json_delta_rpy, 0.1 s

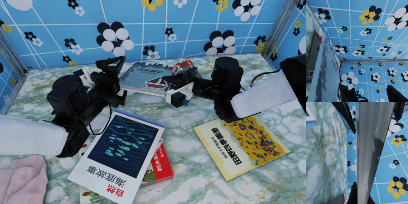R 458 -58 139, 48 87 -7, 29 -8 95, 6. L 443 69 192, 83 -55 0, -1 -2 100, 92. Camera 21 3 542, 65 -2 -76, -7 -100 -3

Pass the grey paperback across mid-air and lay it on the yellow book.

{"right": {"position": {"x": -1.8, "y": -1.8, "z": 0.2}, "rotation": {"roll": -0.1, "pitch": 0.0, "yaw": -0.5}, "grip": 0.00}, "left": {"position": {"x": -1.4, "y": 0.6, "z": -0.1}, "rotation": {"roll": 0.0, "pitch": 0.1, "yaw": -0.1}, "grip": 1.00}}
